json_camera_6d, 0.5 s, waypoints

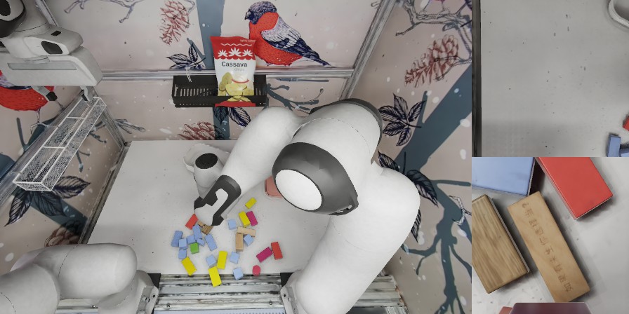R -96 192 862, -2 64 77, -49 -67 55, 29. L -413 -151 527, 0 67 75, 100 0 -1, 77. Camera 881, 0 -65 -76
{"right": {"position": [-0.096, 0.192, 0.862], "rotation": [-0.871, 0.364, -0.329, -0.490, -0.675, 0.552], "gripper": 0.029}, "left": {"position": [-0.413, -0.151, 0.527], "rotation": [0.007, -0.745, 0.667, 1.000, 0.004, -0.006], "gripper": 0.077}}

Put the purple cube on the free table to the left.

{"right": {"position": [-0.307, 0.182, 0.893], "rotation": [-0.757, 0.499, -0.421, -0.653, -0.572, 0.497], "gripper": 0.025}, "left": {"position": [-0.413, -0.151, 0.527], "rotation": [0.007, -0.745, 0.667, 1.000, 0.003, -0.007], "gripper": 0.078}}
